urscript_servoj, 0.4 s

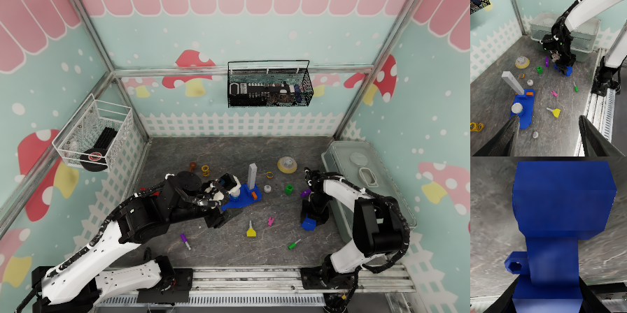R joints 5 93 55 -66 -7 24, 203 -268 45, -25 8 -96, -33 -94 0, 51. L joints -57 56 75 -50 6 8, 152 52 350, 40 -77 -50, -90 -43 -6, 66. Camera -115 47 883, 63 -1 -78, -1 -100 0
servoj([0.0890, 1.6261, 0.9573, -1.1545, -0.1201, 0.4110]) # right
rq_move(116) # right
servoj([-0.9964, 0.9811, 1.3149, -0.8753, 0.0999, 0.1447]) # left
rq_move(74) # left

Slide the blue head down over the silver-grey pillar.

servoj([0.0924, 1.5858, 1.0161, -1.2692, -0.1154, 0.3659]) # right
rq_move(150) # right
servoj([-0.9711, 0.8557, 1.0741, -0.5481, 0.1241, 0.1616]) # left
rq_move(73) # left
